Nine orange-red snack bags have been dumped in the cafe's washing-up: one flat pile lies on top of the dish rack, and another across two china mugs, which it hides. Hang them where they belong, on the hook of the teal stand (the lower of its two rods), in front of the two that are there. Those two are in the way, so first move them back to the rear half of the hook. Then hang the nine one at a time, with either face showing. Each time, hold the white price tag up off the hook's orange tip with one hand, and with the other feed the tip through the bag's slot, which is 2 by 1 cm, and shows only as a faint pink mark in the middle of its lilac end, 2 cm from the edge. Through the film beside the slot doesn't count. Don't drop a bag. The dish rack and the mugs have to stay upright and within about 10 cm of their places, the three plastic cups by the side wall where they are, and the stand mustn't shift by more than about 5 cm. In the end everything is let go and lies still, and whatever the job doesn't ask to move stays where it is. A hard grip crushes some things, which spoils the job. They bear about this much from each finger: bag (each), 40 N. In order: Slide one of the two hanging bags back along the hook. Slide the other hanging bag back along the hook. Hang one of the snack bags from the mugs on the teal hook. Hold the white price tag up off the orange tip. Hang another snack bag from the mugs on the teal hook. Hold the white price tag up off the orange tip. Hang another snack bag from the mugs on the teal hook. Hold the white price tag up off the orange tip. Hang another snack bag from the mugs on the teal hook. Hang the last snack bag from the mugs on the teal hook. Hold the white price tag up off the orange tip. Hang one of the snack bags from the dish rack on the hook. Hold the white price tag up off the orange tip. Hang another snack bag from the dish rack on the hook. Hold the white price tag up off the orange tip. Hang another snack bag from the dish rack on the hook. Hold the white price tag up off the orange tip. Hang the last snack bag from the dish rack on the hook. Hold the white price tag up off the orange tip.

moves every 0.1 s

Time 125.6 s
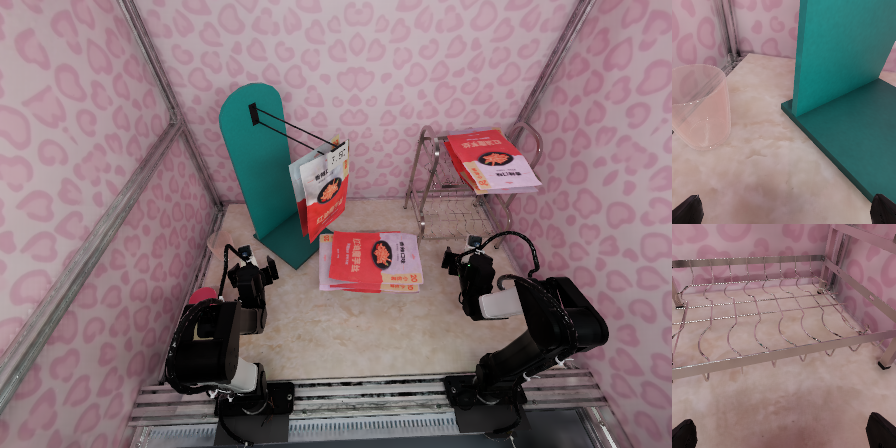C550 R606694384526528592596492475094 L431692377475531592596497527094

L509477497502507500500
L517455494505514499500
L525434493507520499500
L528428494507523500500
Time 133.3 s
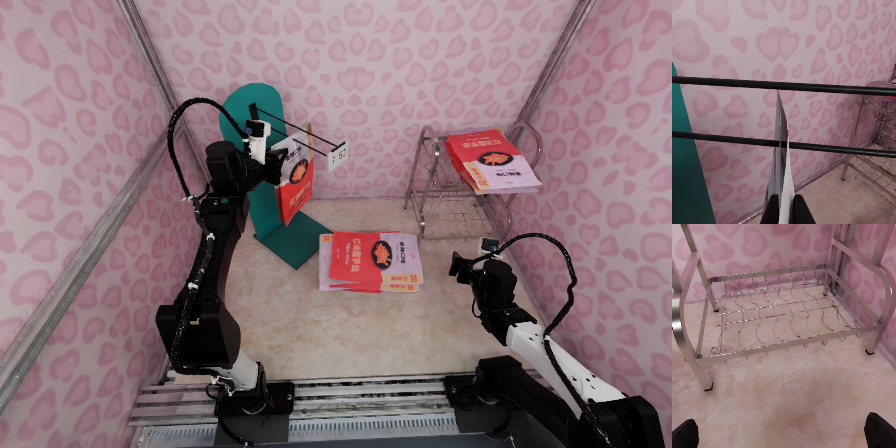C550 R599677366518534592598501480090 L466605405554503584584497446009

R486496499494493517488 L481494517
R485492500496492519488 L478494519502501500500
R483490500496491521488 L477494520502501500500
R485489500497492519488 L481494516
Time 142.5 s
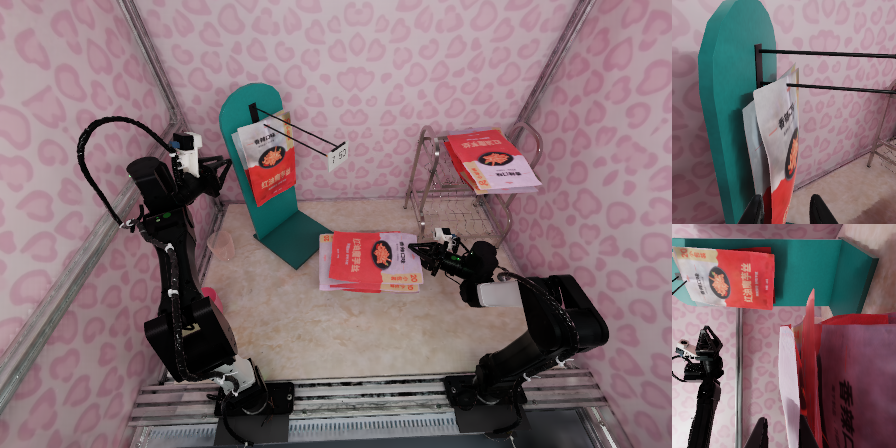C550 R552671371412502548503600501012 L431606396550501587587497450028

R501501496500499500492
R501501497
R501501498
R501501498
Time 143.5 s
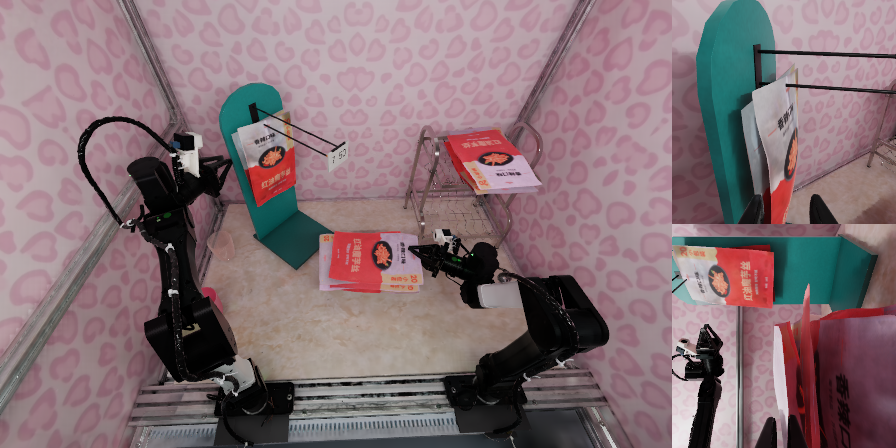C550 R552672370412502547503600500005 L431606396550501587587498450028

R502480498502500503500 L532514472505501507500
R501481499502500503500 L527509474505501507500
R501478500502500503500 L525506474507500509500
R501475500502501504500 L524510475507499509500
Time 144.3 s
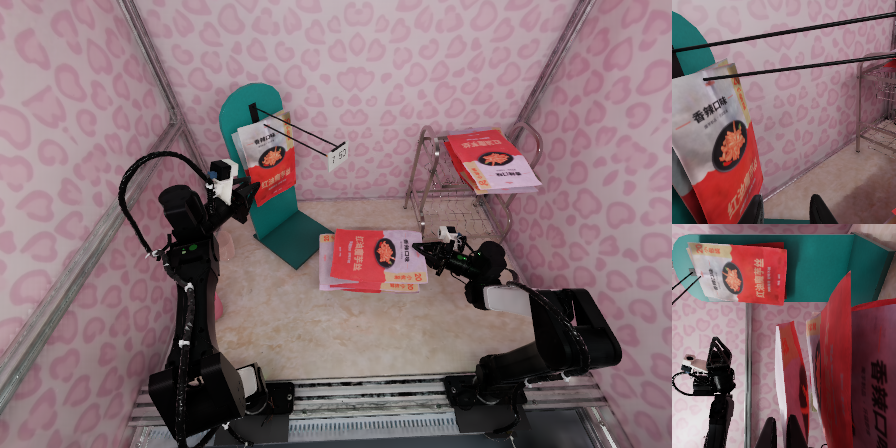C550 R554665367412499547500600502005 L451612380554499584583515447028

R497470496503508504500 L528520473505499509500
R497475498502508504500 L521517478504499507500
R494480497500512504500 L520516479505498508500
R493483497498516504500 L520519479504498508500
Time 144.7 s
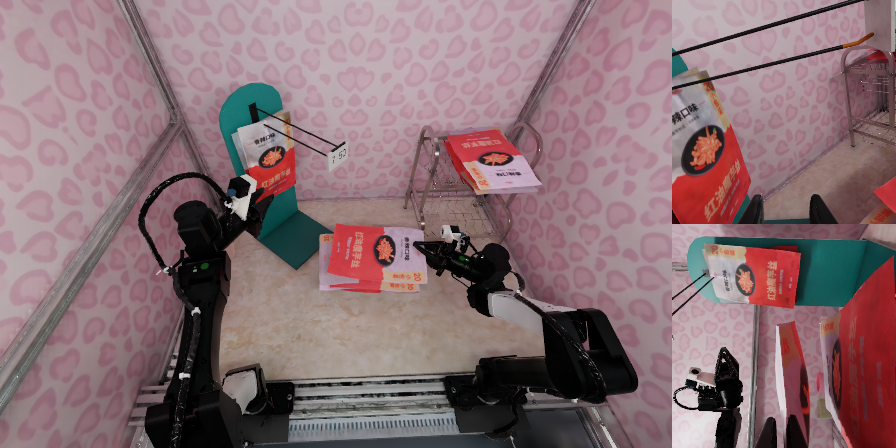C550 R552659364415498552500600504005 L460615372556498583581525446028

R492481494499519504500 L527524476504498509500
R497481499501517503500 L518519481503498507500
R499481501501519503500 L517520482503497507500
R499482501501522503500 L518524482502496508500
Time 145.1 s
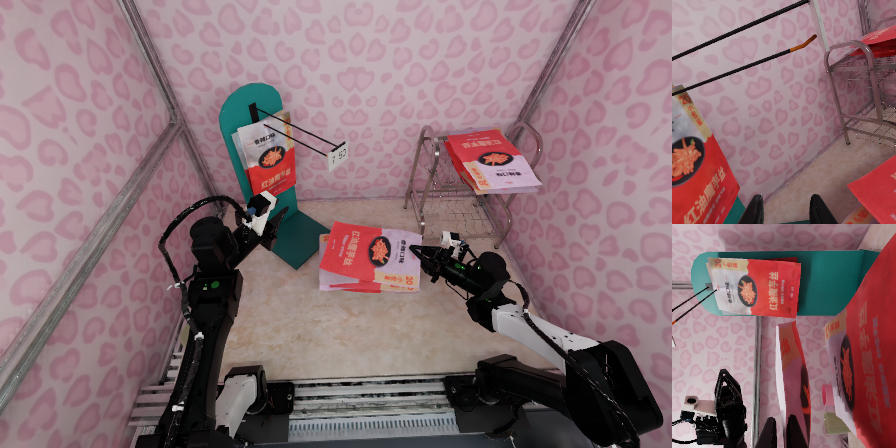C550 R548657360421499562499600501005 L469618364557497582578534447028

R496479496501524503500 L524528479502497509500
R496473493503525503500 L525526476503497510500
R500469495504528504500 L522526477503496510500
R504469498505528504500 L519528481502495510500
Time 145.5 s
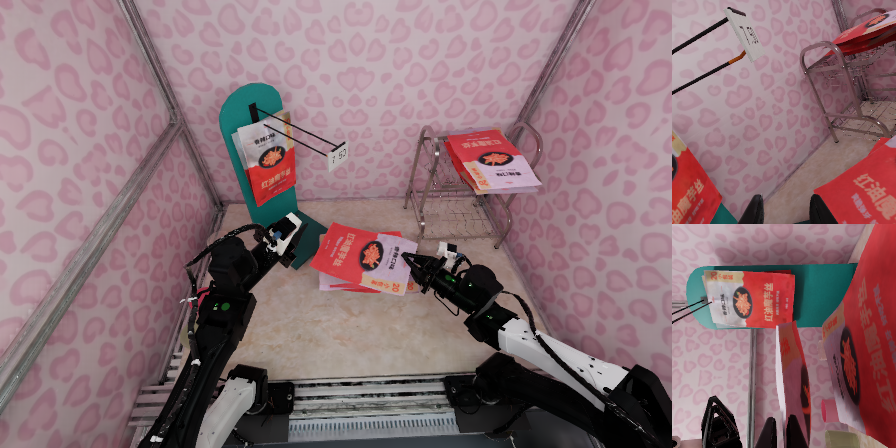C550 R542657353431503572503600498005 L481622354561496579572543446028

R507468502505527505500 L519530483502494510500
R510463503506526506500 L520530483502494510500
R511457504508523508500 L516528486502494510500
R511450505510518511500 L515526486503493510516
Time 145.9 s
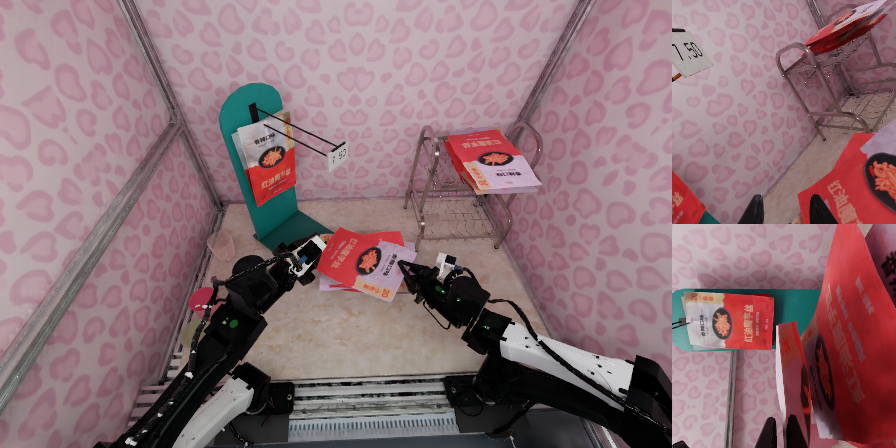C550 R540661351443511581510599493005 L491627346564497577568550446028

R512445507512513513500 L516525485504492510516
R510444507512510514500 L514524487503493509509
R506446505512506514500 L514522486505493509500
R504446503512504515500 L514518487506492509500
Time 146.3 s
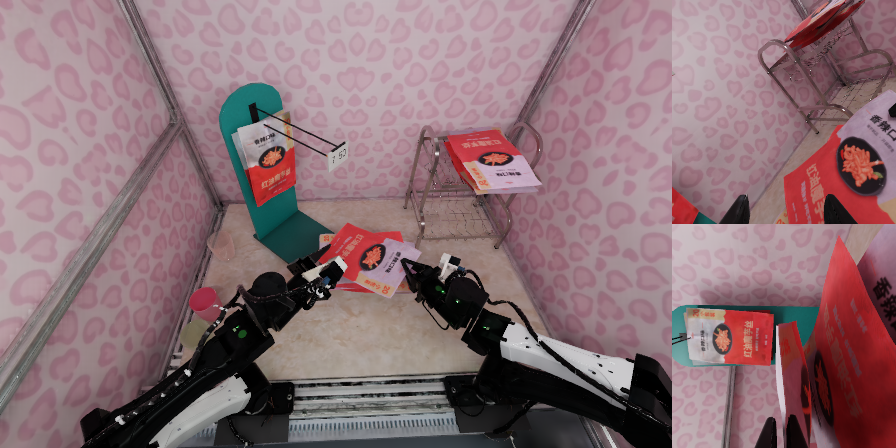C550 R543660352451511586512599494005 L500633338564501577562559448043

R502447502512503515500 L514517487506493507500
R502450501511503514500 L516516486507493507500
R501459500510502512500 L516518487507492508500
R501471500507501510500 L515517488506493507500
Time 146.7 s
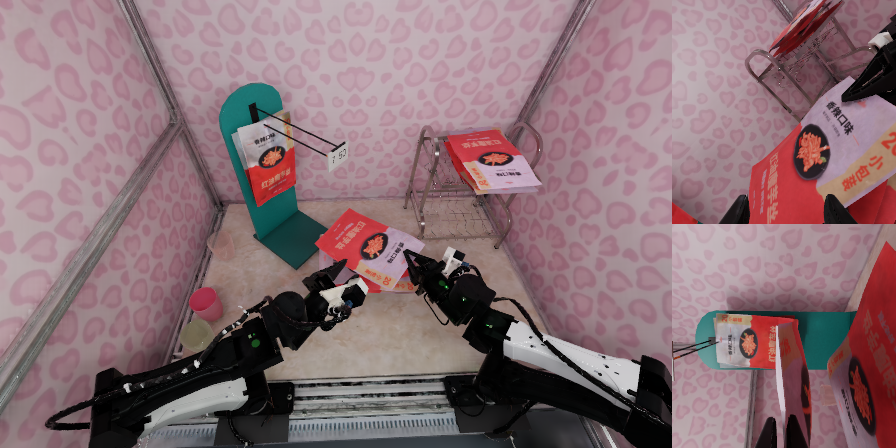C550 R543650353453501588504600501005 L509636330565501576556567452043

R501484500505500507500 L513515489506493506500
R500492500502499504500 L508513493505493505500
R499497500 L506510493505494504500
L506509493504495503500
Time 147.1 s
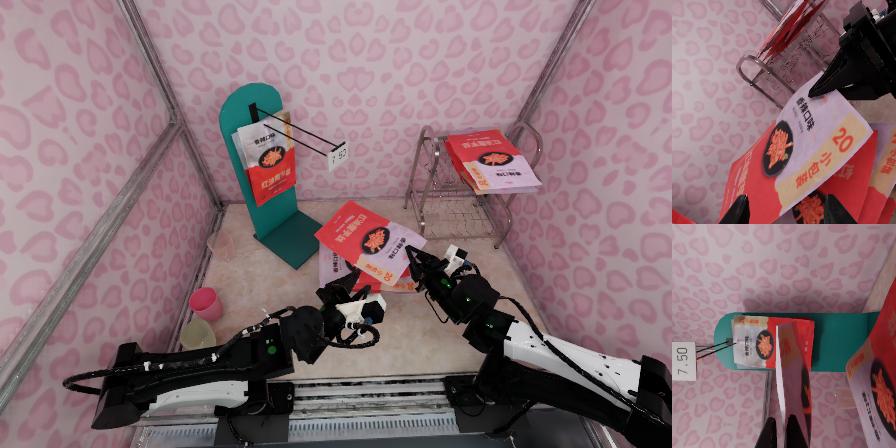C550 R543647353453496588499600504005 L514639326563501577553572455043

R499502500 L505511495503496503500
R499503500 L503511497502496503500
R499503500 L501511498502497503500
R499503500 L501511497502498503500
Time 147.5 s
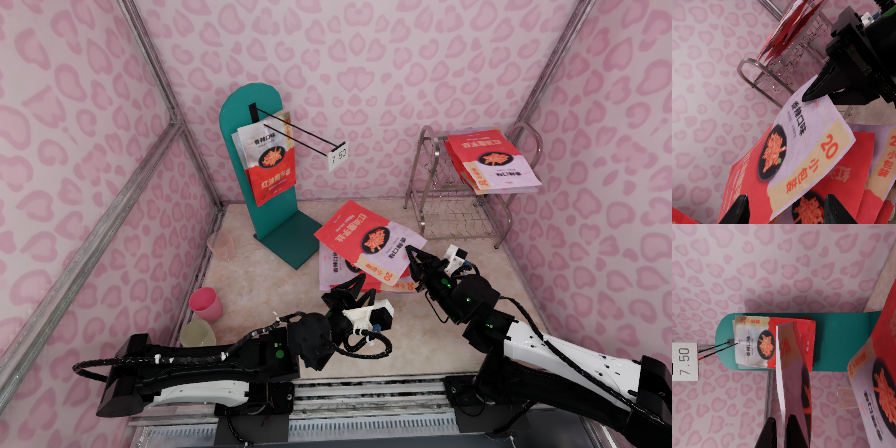C550 R543647353453496588498600504005 L517640324562500579552574459043

R499503500 L502512496502498503500
R499503499 L503513496501499504500
R499503500 L503514496501499504500
R499503500 L501512498501499503500
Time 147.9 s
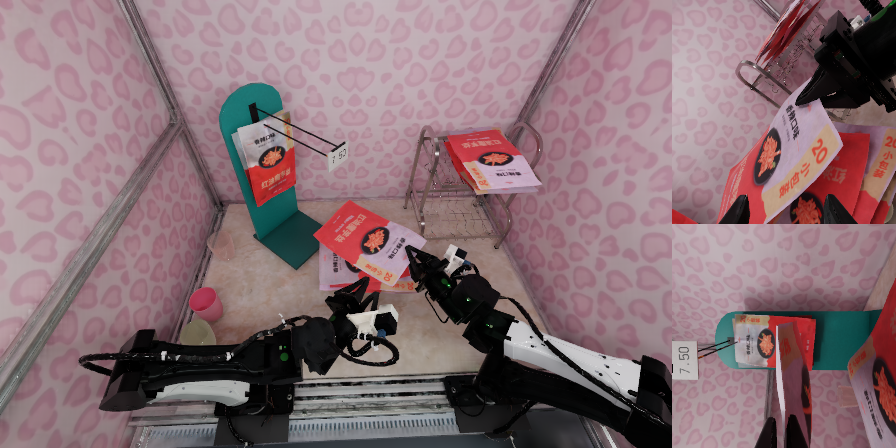C550 R543647353452496588498600504005 L519641322562500579551576460043

R500503500 L499510499
R500503500 L498510501
R500502500 L497511501
R500502500 L498512501
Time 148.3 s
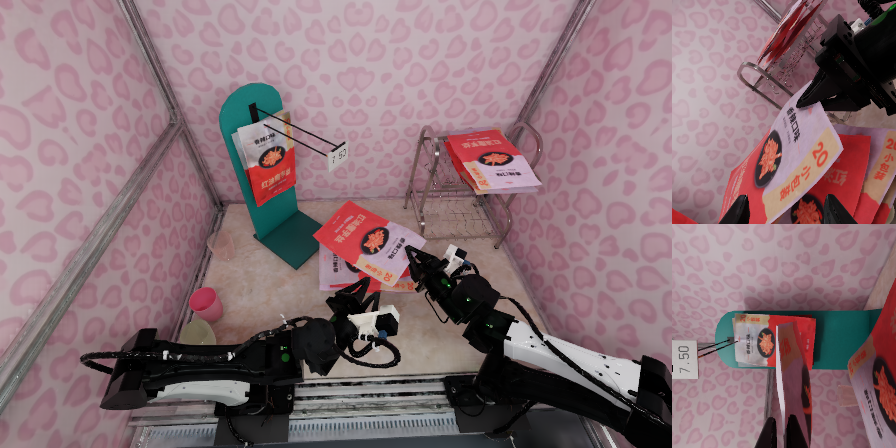C550 R543647353452496588498600504005 L519640322562499579552576460043

R500502500 L498512501
R500502500 L498510501
R500502500 L498505501
R500502500 L499502501
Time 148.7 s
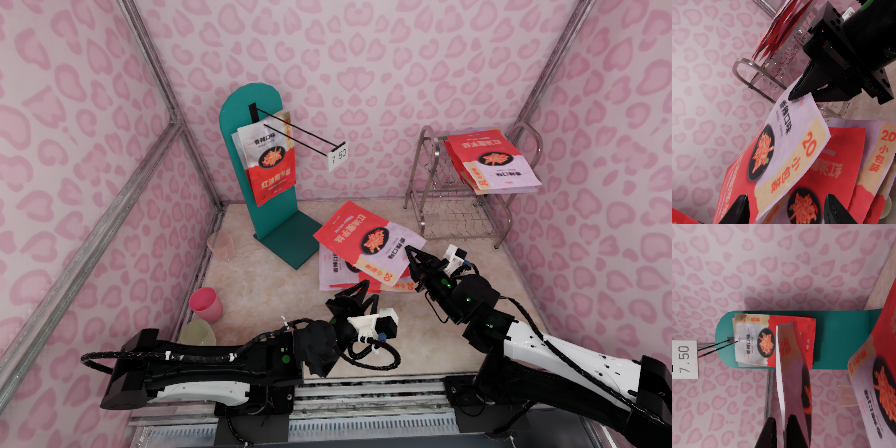C550 R543647353452496588498600504005 L519643322561501579550577460043

R500502500
R500502500
R500502500
R501502501
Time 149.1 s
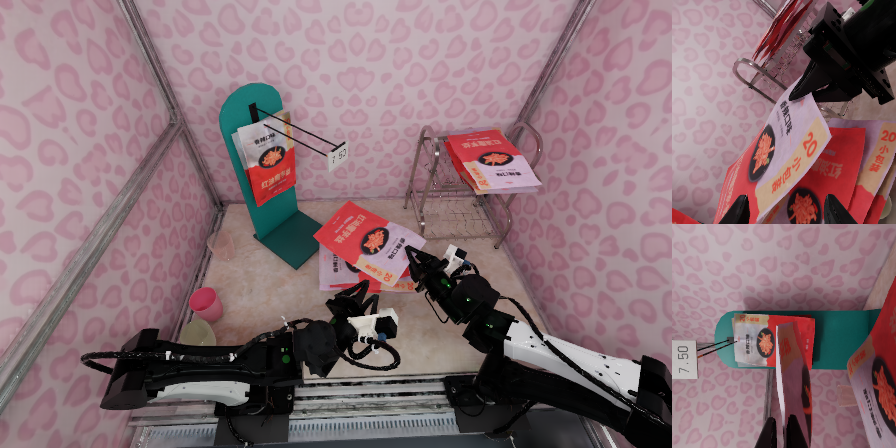C550 R543647353452496588499600504005 L519643322561501579550577461043

hold
hold
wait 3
L502501504505501506500
L505503509510502513500
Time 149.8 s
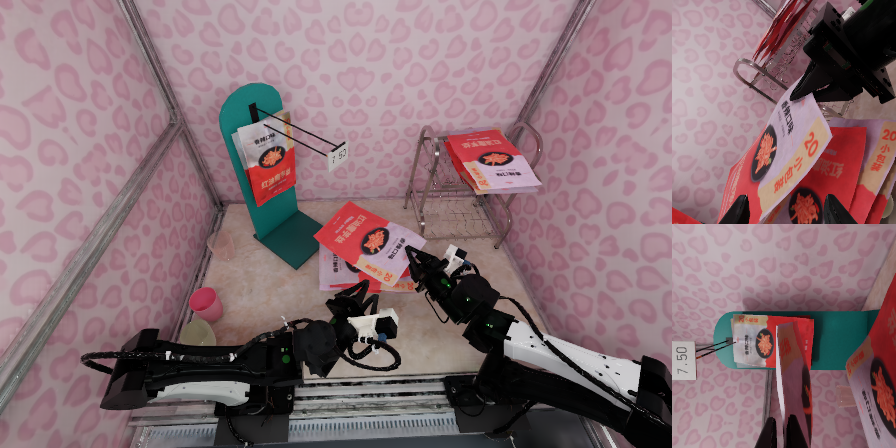C550 R543647353452496588499600503005 L519643323561500579548579462043

L508504514515503518500
L511506515517504521500
L515506514517505522500
L517504513517506521500
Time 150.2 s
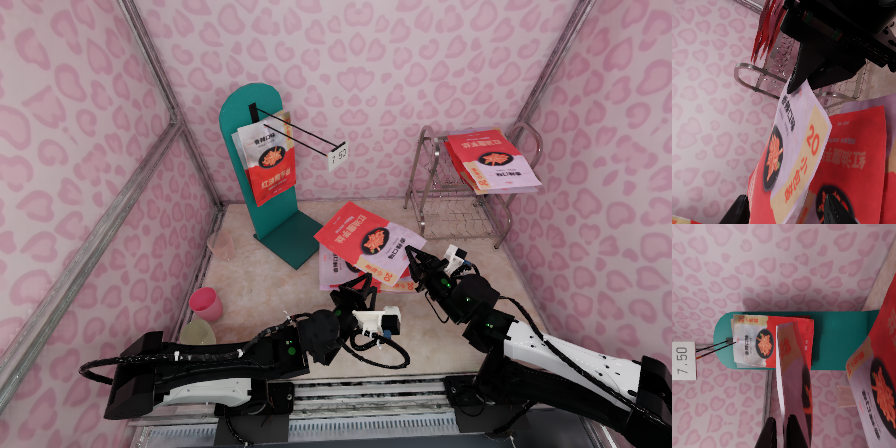C550 R543647353453496588499600503005 L521646329561502579530592474043

L520501516516506518500
L523497519515506516500
L525492520513505512500
L525484518512505507500
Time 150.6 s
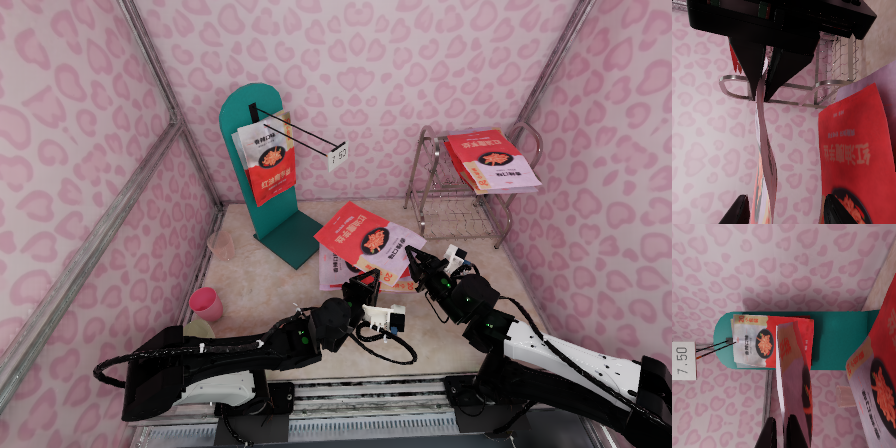C550 R543647353453496588499600503005 L526653335562506578509598484043

L523479515510504503500
L516479509508504500500
L514480508507503499500
L512482508506502499500
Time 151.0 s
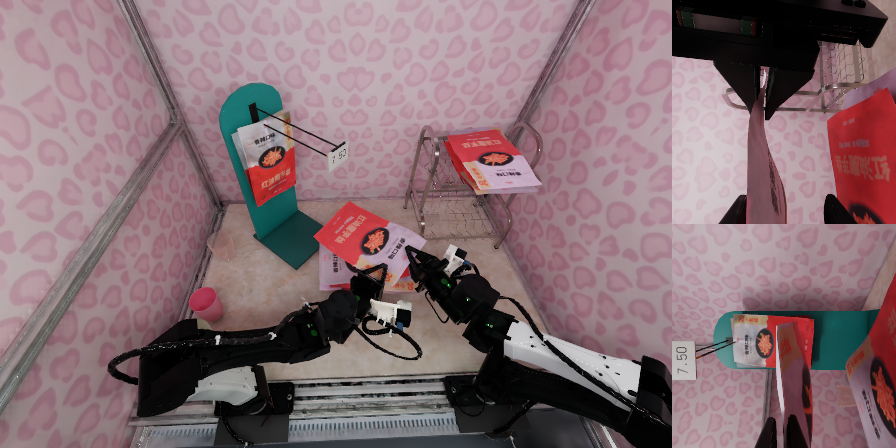C550 R543647353452496588499600503005 L530652338564505577504599490043

L512483510505502499500
L511483509505502499500
L511483509505502499500
L512483508505502499500
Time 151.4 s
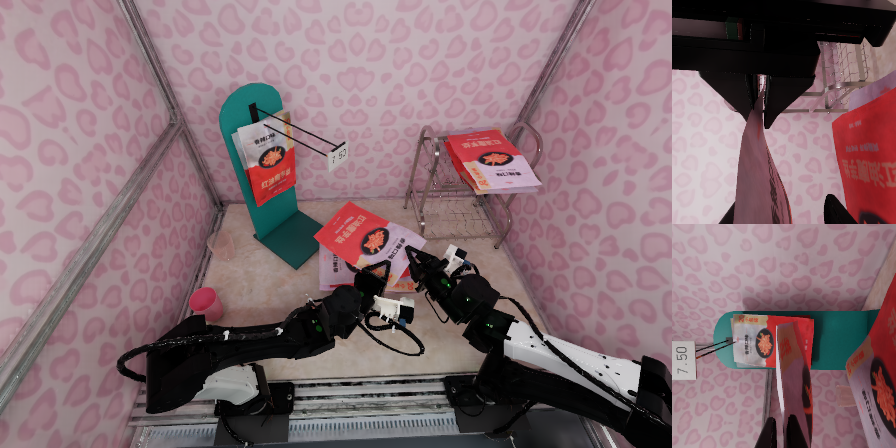C550 R543647353452496588499600503005 L532652341564505576500600493043

L512484509504501499500
L509484507504501498500
L506484505503501497500
L505484503502501496500
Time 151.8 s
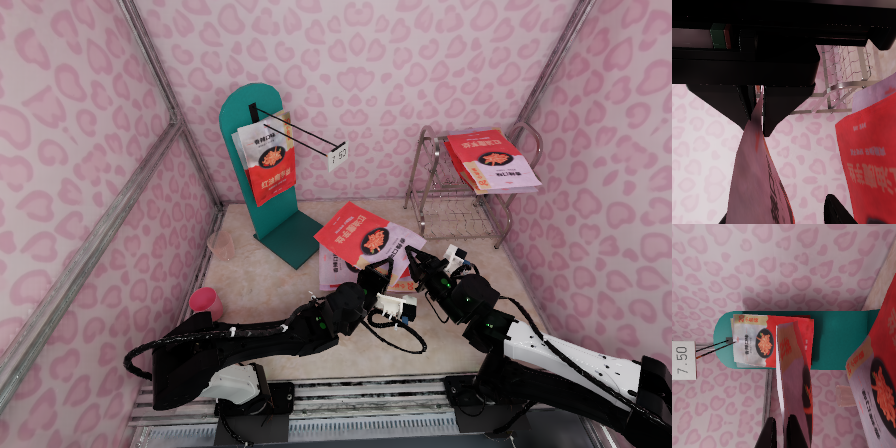C550 R543647353452496588499600503005 L533652342564505576498600495043

L505485503502501496494
L505485503502501496494
L505485503502501496488
L504487502501501496488
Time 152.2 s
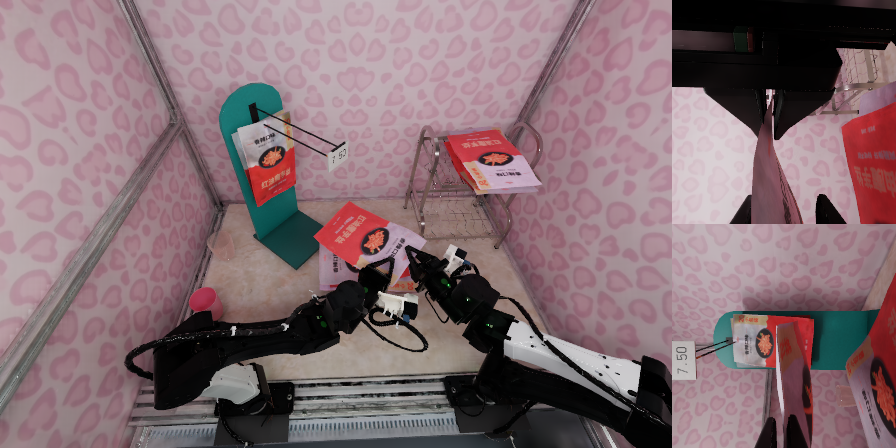C550 R543647353452496588499600503005 L534649342565503576500600497031

L502492501501501498488
L501497500500501499488
L500499500500500500488
R499502499 L500498500500500500489
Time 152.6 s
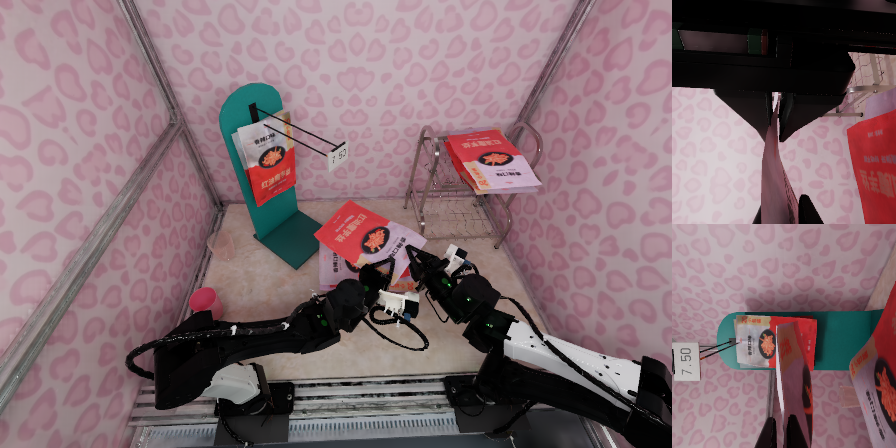C550 R543646353453495588497600504005 L535649343565502576500600497014

R499503499 L500498500500500499491
R499504500 L500497500500500499494
R500504500
R499505500500501496500 L500503499
